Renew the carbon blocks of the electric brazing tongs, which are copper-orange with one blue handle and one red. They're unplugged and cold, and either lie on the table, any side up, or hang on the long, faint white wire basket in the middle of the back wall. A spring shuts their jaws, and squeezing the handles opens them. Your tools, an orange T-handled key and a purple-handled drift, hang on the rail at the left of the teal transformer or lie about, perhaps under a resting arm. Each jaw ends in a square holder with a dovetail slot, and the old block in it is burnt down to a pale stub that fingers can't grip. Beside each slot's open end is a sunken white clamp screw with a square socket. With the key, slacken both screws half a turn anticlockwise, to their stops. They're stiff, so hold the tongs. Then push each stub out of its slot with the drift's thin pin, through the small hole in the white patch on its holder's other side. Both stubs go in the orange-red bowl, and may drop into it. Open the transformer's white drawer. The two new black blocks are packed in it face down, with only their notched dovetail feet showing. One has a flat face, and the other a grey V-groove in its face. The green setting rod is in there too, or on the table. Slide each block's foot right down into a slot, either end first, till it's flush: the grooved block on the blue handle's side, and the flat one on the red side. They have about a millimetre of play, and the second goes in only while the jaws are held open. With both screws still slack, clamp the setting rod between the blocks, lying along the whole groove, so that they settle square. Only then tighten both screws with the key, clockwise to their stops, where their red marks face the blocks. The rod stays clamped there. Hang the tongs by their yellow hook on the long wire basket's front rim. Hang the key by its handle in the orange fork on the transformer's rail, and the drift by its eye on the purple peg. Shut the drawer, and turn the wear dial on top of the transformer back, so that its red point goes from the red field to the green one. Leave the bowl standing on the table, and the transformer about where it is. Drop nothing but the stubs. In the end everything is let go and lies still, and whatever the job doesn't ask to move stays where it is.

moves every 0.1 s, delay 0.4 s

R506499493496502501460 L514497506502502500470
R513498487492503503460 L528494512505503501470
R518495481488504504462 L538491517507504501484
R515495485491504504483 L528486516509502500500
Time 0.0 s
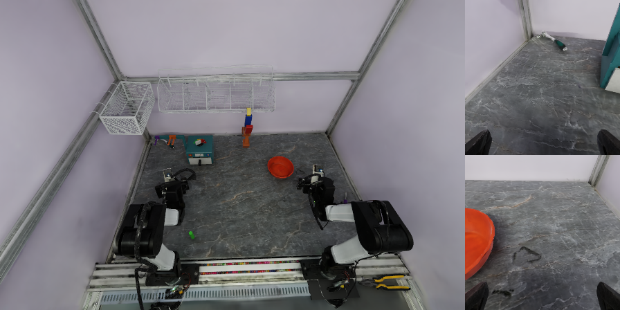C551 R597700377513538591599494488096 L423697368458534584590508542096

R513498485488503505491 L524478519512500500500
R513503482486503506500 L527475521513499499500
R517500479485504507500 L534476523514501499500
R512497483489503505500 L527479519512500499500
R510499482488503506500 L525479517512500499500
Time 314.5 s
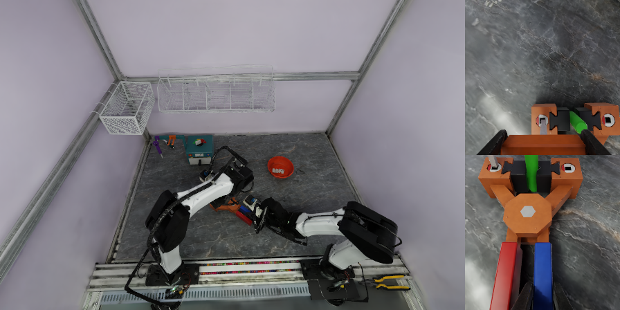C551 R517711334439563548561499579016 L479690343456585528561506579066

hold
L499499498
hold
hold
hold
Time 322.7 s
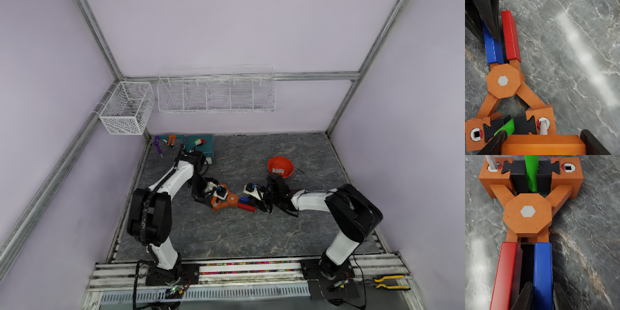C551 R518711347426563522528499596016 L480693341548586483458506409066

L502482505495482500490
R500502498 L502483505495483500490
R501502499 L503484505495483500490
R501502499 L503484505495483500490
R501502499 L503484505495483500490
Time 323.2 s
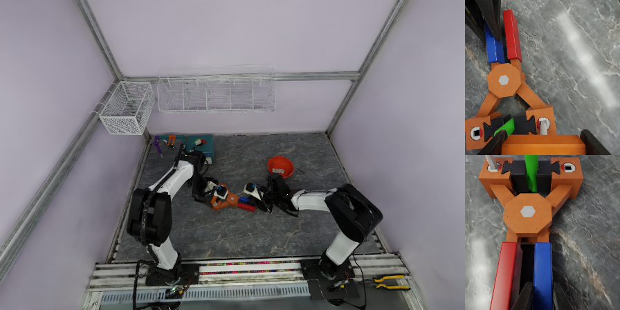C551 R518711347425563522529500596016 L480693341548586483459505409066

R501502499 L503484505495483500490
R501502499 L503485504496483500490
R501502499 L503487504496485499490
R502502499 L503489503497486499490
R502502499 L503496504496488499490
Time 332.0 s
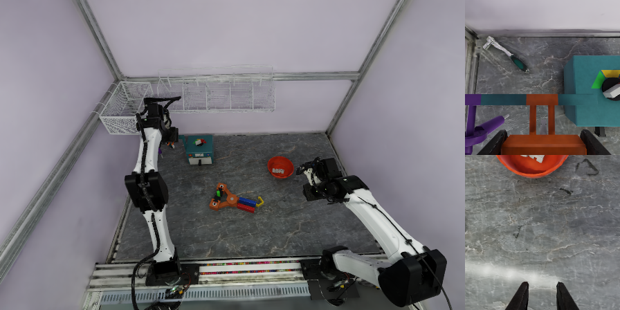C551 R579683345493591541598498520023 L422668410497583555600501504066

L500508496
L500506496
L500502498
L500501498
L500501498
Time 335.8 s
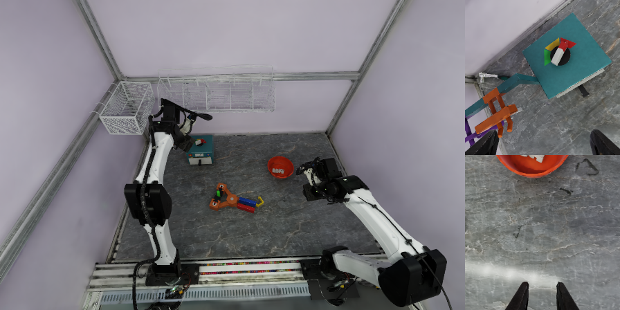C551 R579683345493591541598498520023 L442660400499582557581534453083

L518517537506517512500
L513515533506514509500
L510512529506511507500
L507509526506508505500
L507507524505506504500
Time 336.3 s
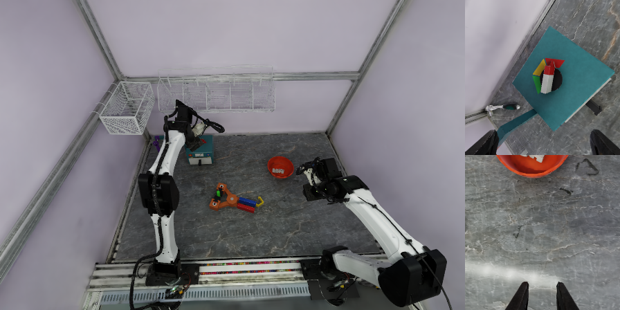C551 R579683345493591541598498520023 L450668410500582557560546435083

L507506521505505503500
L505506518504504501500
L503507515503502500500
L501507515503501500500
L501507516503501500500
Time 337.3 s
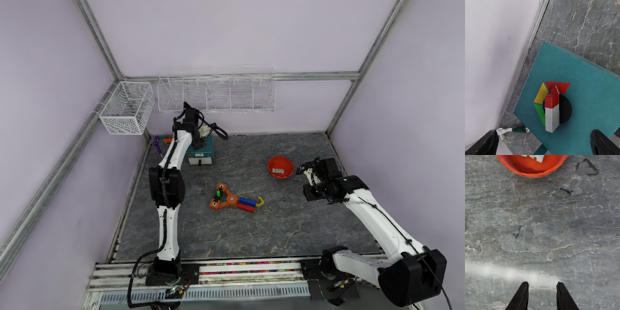C551 R579683345493591541598498520023 L454678420501581559543553427083

L502504508
L501502508
L501502507
L501500506
L501499503
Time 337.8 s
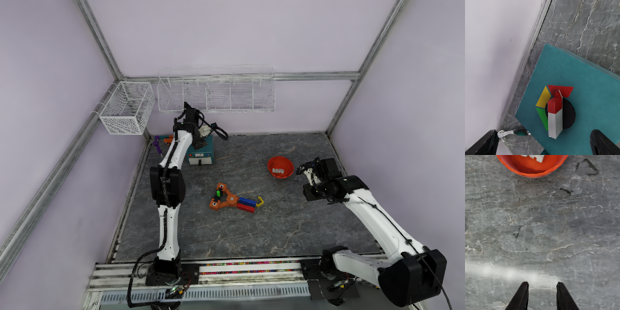C551 R579683345493591541598498520023 L454678422501580560543554427083

L501498502
hold
hold
hold
hold
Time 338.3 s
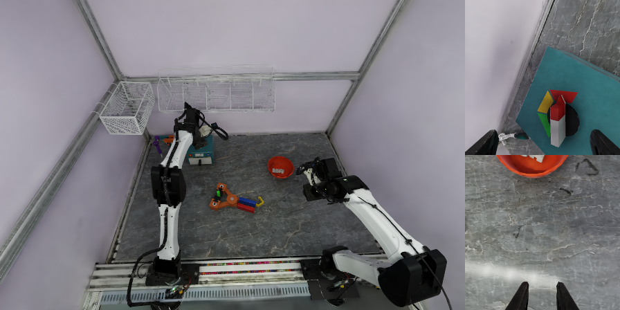C551 R579683345493591541598498520023 L454679424502579561543555428083

L499500499500500500460
L499500499500500500460
L499500499500500500465
L499500499500500500486
L499500499500500500493
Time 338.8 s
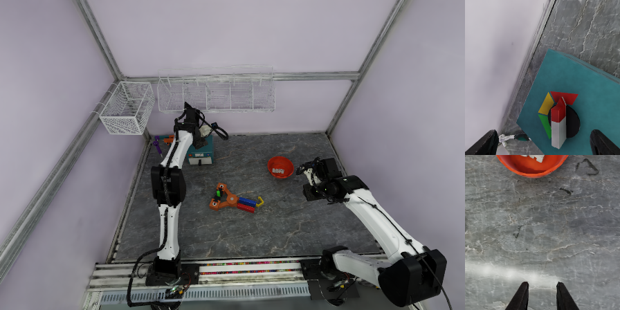C551 R579683345493591541598498520023 L455679424502579561543555428074

hold
L499501498
L500501498
hold
L500497499
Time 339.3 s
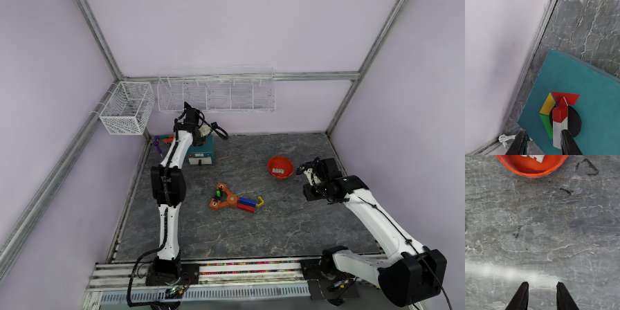C551 R579683345493591541598498520023 L454679424502579562543555428031

L499501500501499499500
L498506500501498499500
L498503500
L498499500502498499500
L498494502503498498500
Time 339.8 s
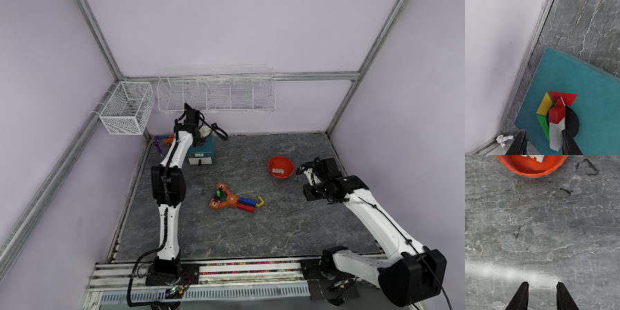C551 R579683345493591541598498520023 L454681424502579561543554428031

L498495502503498498500
L499494501503498498500
L499494501503498498500
L500495501503498498500
L501497500502498498500
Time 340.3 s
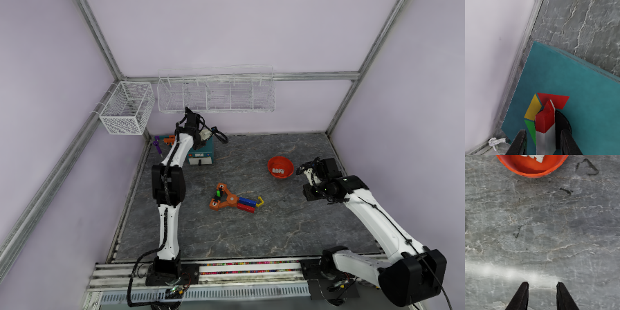C551 R579683345493591541598498520023 L454686423502581559543553427031

L501497500502498499500
L500497499
L500497499
L500497498
L500497498
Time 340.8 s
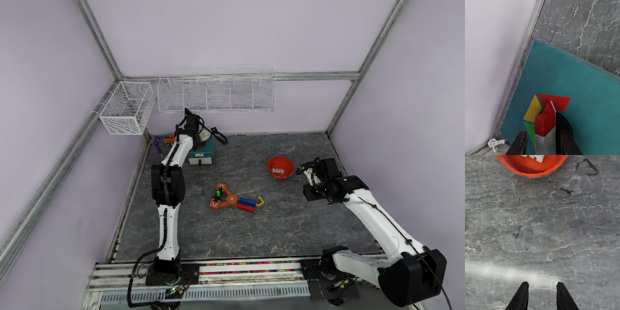C551 R579683345493591541598498520023 L453687424502579561544554428031

L500497498
L500497498
L500497498
L500497498
L500497499
L500498499
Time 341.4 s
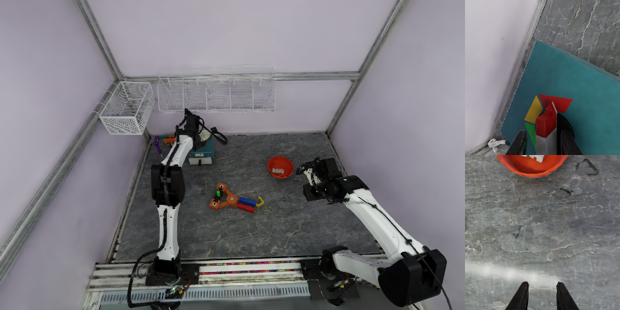C551 R579683345493591541598498520023 L454687424502579562544554429031

L500498499
L500498499
hold
hold
hold
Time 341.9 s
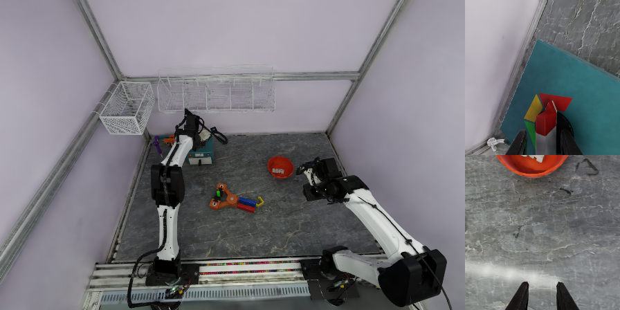C551 R579683345493591541598498520023 L453687424502579562545554429031

hold
L500501500500500500481
L501502501500500500481
L501503500500500499490
L501504501500499499500
L500504502500493498500
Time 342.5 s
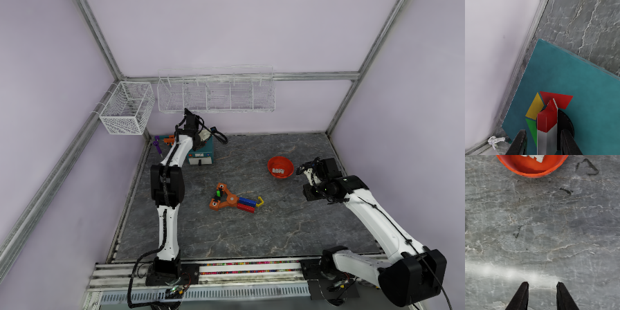C551 R579683345493591541598498520023 L453686423502579562545554429027

L501504502500488497500
L499504502500481496500
L499504502500476495500
L499505502501474493500
L498505502502473492500
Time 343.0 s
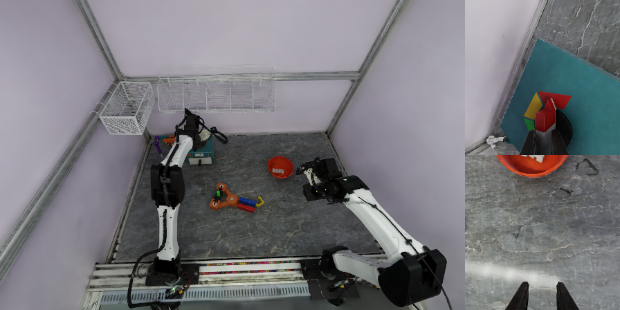C551 R579683345493591541598498520023 L453687423501579561548554430014

L498508503504473490500
L496509503505473489500
L496510504507474487500
L497509504508475486500
L497510503509476484500
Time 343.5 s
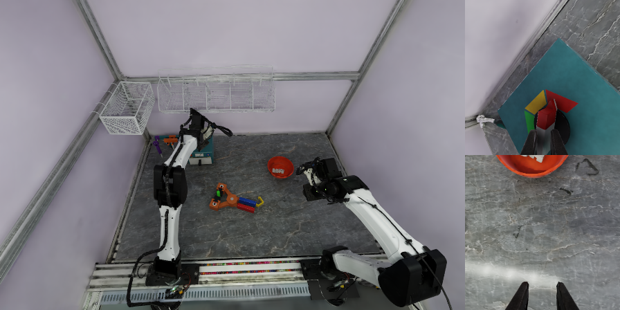C551 R579683345493591541598498520023 L454685422490578562568551447013

L497510503509477484500
L497510502508477483500
L497511502508477483500
L498511502507477483500
L498511502507477483500
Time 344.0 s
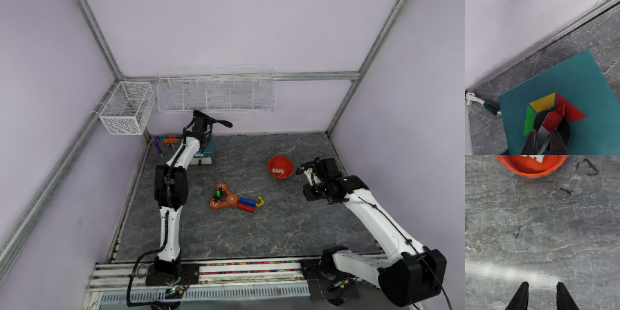C551 R579683345493591541598498520023 L454685423483573566587543475013

L498512501506477484500
L498513501506476484500
L498513501506476485500
L498513501506475485500
L498514501506475487500
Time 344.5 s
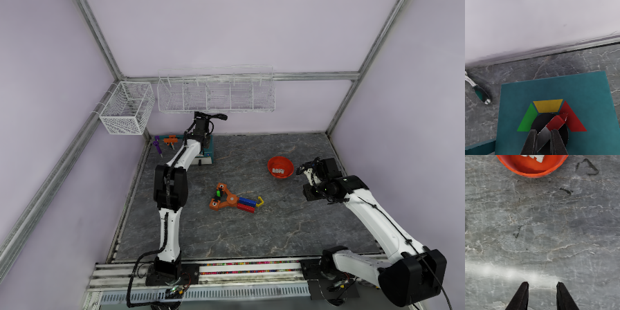C551 R579683345493591541598498520023 L454685423479569569597526503013

L497514501505474488500
L496515502505473489500
L496516503505473489500
L495517503506473490500
L495519501506473490500
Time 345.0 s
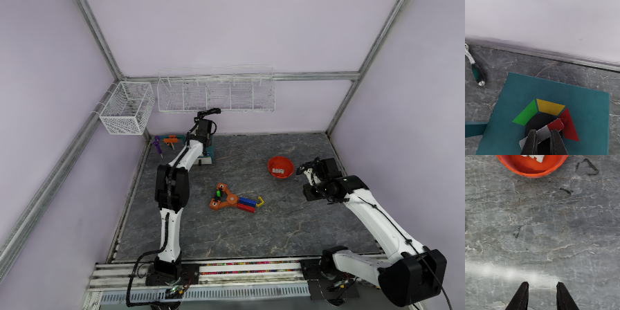C551 R579683345493591541598498520023 L454684422472567569595506532013

L494519501506474490500
L495518501507474490500
L495517501508475490500
L495517501508476489500
L495518500509477488500
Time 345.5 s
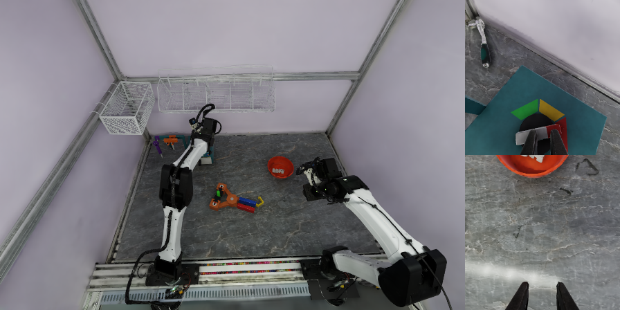C551 R579683345493591541598498520023 L455684423462565566580487558013

L495518501509478488500
L495518501510478488500
L496519501510479488500
L497519501506484492500
L497519501502490496500
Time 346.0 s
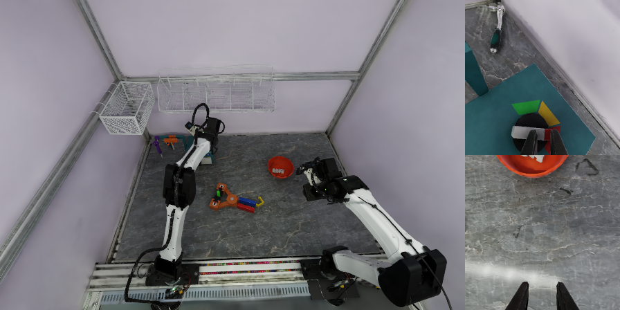C551 R579683345493591541598498520023 L455683423455563564558465574013

L497520501499494500500
L497520501497496502500
L497520501497498504500
L497520501496498504500
L498518501496499504500
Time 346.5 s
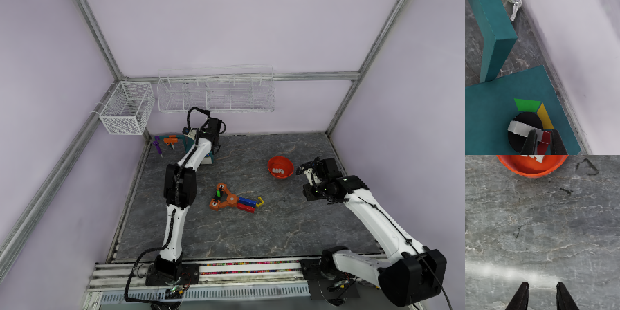C551 R579683345493591541598498520023 L455683423453561563537448577013

L498515501497500503500
L498513499497500501500
L496511499497500501500
L496511499497500500500
L496511499497500500500
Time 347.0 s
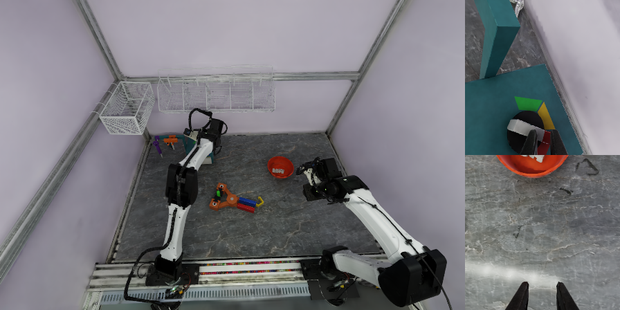C551 R579683345493591541598498520023 L456685423450560562536449578013

L496511499497500500500
L496511499497500500500
L496510499
L496510499
L496510499
L496510499
L496510499
L496510499
L496510499
L496501498497501501509
L496491497497501501509
L494488489494505504505
L493484481491508506500
L492484474489513509500
L493479471489517511500
L495475472488521512500
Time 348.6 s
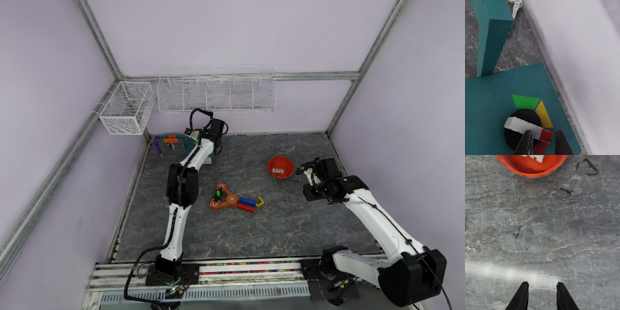C551 R579683345493591541598498520023 L456685424450560563537449578021

L501467481492523511500
L505461488494525511500
L508460490496525511500
L509459493497526510500
L509457495498526510500
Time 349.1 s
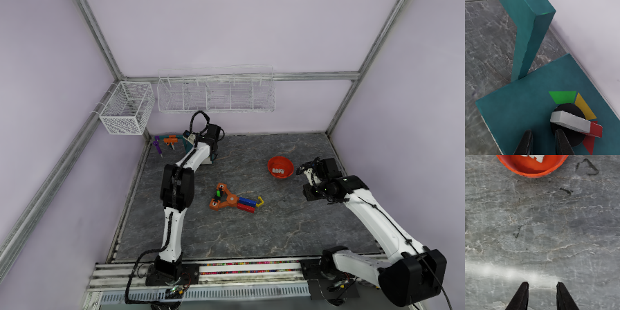C551 R579683345493591541598498520023 L452690414451566557554472579021

L509456497498526510500
L509455498499526510500
L510455499500527510500
L510455499500527510500
L510454501501527510500
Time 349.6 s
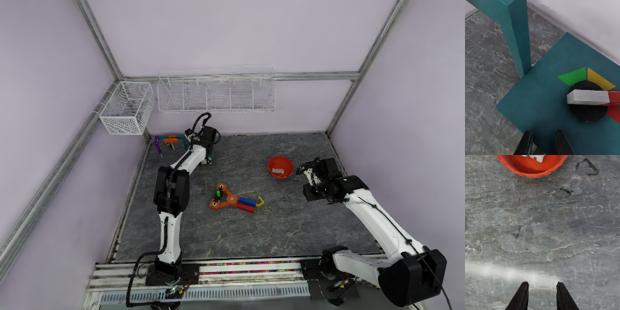C551 R579683345493591541598498520023 L451690408458571556577496564021

L511454502502527510500
L511455502502527510500
L511455503502527510500
L511455505502527510500
L511454505502528510500
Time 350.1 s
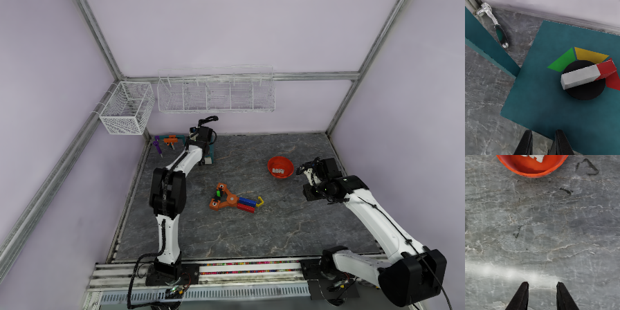C551 R579683345493591541598498520023 L450690406465574557592515537021

L511453506503528510500
L511452507503528510500
L512450509504528510500
L512449510504528509500
L512451513504528509500
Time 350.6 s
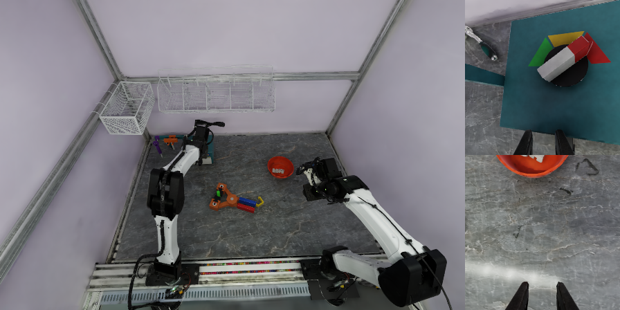C551 R579683345493591541598498520023 L450690406472578556595531505021

L512455514503529509500
L513460516503529510500
L513468517501529510500
L514474520501527510500
L514474524501526509500
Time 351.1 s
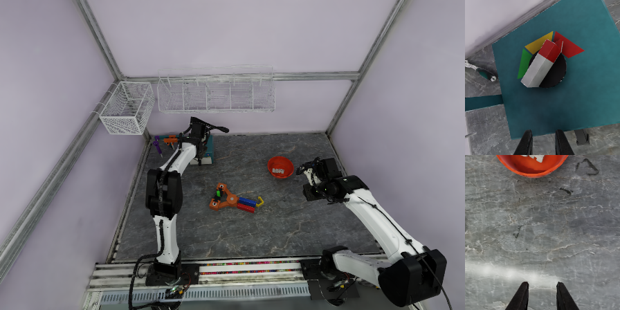C551 R579683345493591541598498520023 L450687408480580557587541473021

L514473524503520506500
L515473523504515503500
L514475519505510501500
L514475517506507499500
L514478512506505498500
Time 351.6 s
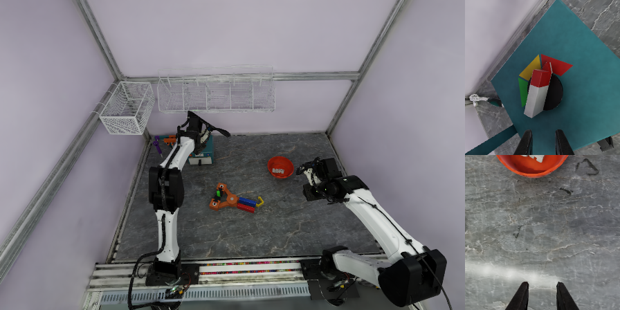C551 R579683345493591541598498520023 L450686415486582556569549446021

L513478509507504497500
L512477507507503497500
L512479506507502496500
L512483506507502496500
L512487506507502496500
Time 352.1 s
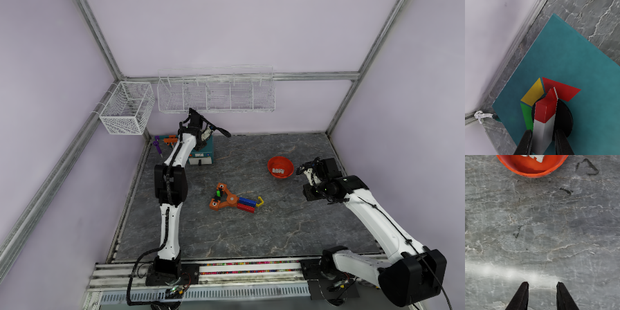C551 R579683345493591541598498520023 L451688421488582555562550439021

L512490505507502496500
L512493502505502497500
L512495502504502497500
L512497502504502497500
L512500502504502497500
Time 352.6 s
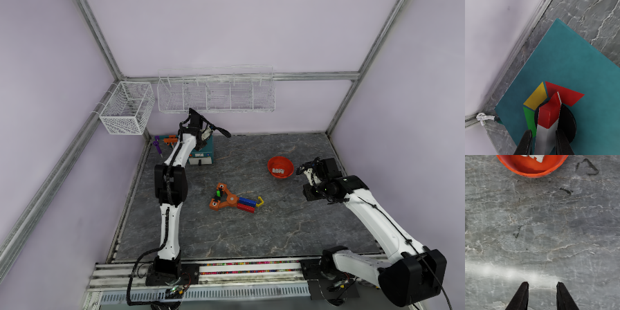C551 R579683345493591541598498520023 L451688422488581557561551440021

L512502502503502497500
L512502502502502497500
L512502502502502497500
L512502502502502497500
L512502502502502497500
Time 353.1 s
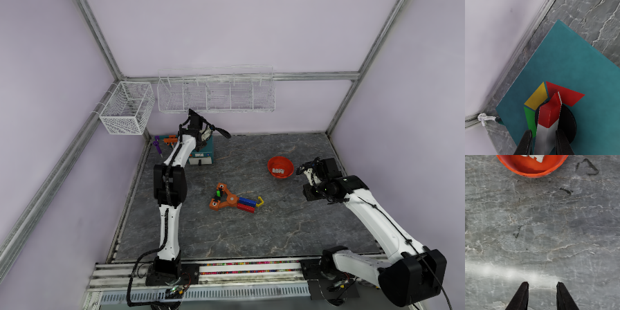C551 R579683345493591541598498520023 L451688422489580559561552441021

L512502502502502497500
L512502502502502497500
L512502502502502497500
L512502502502502497500
L512502502501502497500
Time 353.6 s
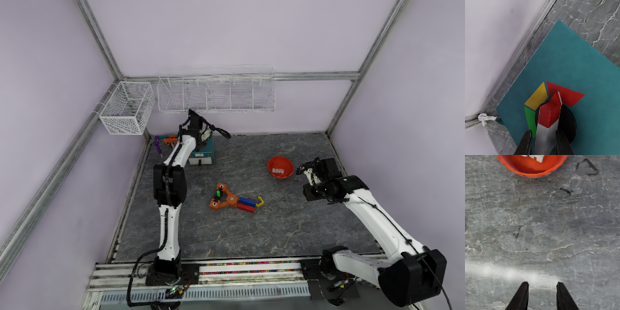C551 R579683345493591541598498520023 L451688422489580560561553441021

L512502502501502497500
L512502502501502497500
L512502502501502497500
L512502502501502497500
L510502501501506498492
L508502500501510499492
L507502500502510499495
L507502500501508498495
L507502500501500497495
L507502499501493496505
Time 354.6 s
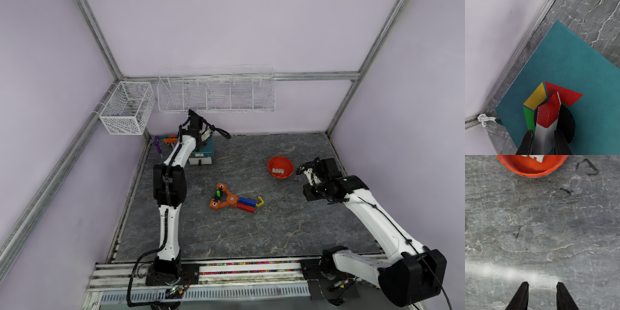C551 R579683345493591541598498520023 L451688422490580560561553440018

L507502499502486494500
L508503499503481492500
L508503499505478490500
L507503499506477489500
L507503500507477487500
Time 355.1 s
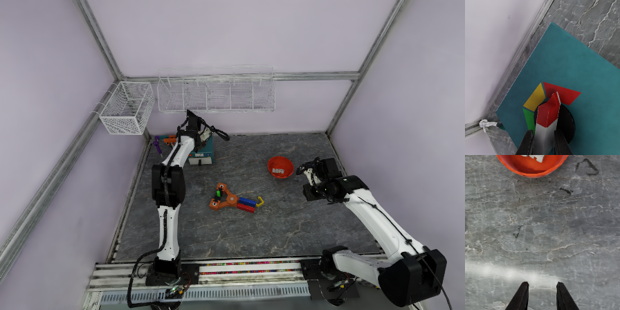C551 R579683345493591541598498520023 L451688422492579561559553439018

L507503500508478485500
L507504500509478483500
L507504501510479482500
L506504501510479482500
L506505502510480482500
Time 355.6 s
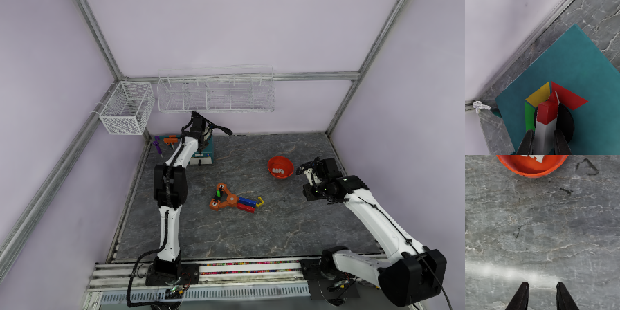C551 R579683345493591541598498520023 L452688421483577562574551457018

L506505502510480482500
L505505502510480482500
L505505502509480482500
L504505502509480482500
L503504501508480483500
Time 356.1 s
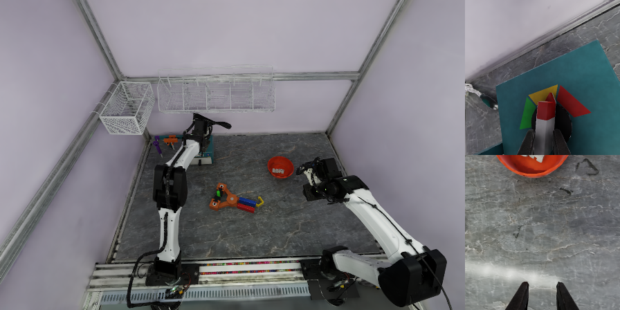C551 R579683345493591541598498520023 L453688421480573566589541481016

L503503501508479484500
L503502500507479485500
L503502499507478486500
L503502498506478487500
L503501498506478487500
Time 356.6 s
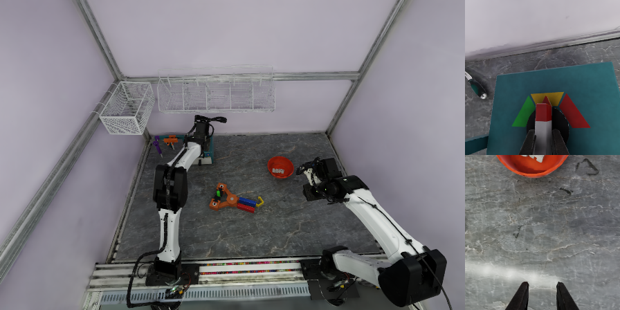C551 R579683345493591541598498520023 L453689421478570568597525505014

L504501497506478488500
L504501496505478489500
L504500495505478489500
L504500495505478489500
L504500494505479489500
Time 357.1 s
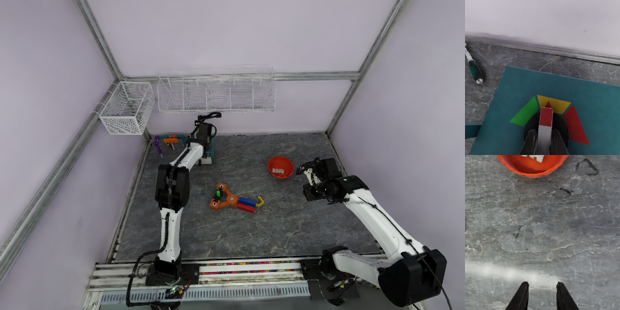C551 R579683345493591541598498520023 L453689422472567569595508531014

L504501494506479489500
L505501494507479488500
L505501494507479488500
L505501494508479487500
L505501494508480487500
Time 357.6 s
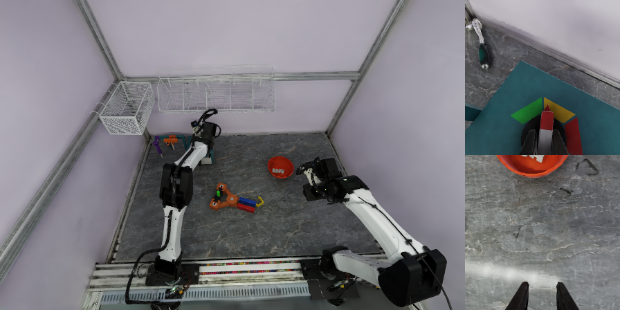C551 R579683345493591541598498520023 L454689423461565566584495554014

L505501494509481486500
L505502494509482485500
L506502494510482484500
L506502495511483483500
L506502495511483483500
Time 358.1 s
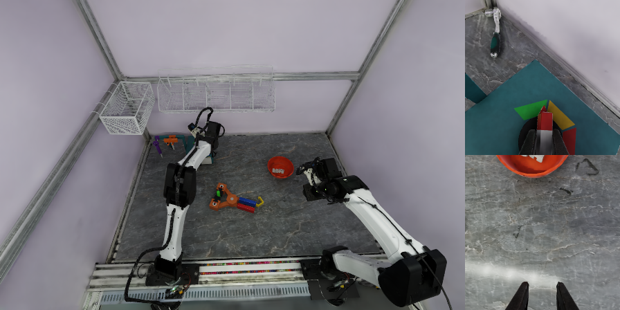C551 R579683344493591541598498520023 L454689423453562563567479571014

L506502495512483483500
L506503495509487486500
L507503495505491490500
L507503495503494492500
L507504496501496494500
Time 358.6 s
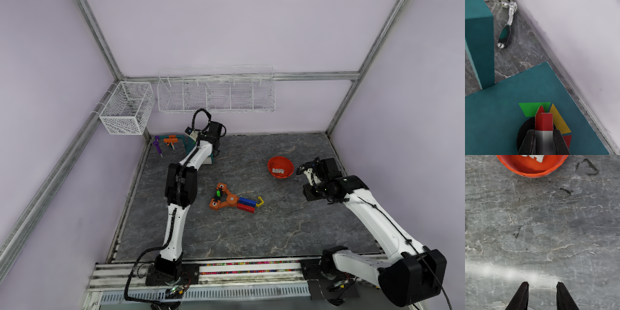C551 R579683344493591541598498520023 L454689423450560562549461578016

L507504496501497494500
L507504496500497495500
L507504496500498495500
L507504496500498495500
L505504496500499496500
